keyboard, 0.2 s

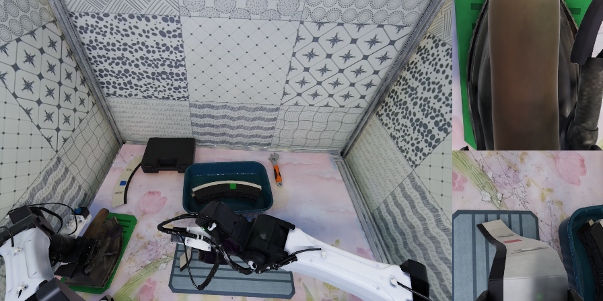R -47 590 236, -50 79 34, 10 -34 93, 55. L -425 709 241, 3 97 22, 100 -1 -7, 78. Camera 820, 2 72 69, 100 -2 0

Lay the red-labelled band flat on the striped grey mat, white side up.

R> d25 f12 k1 e1 x11
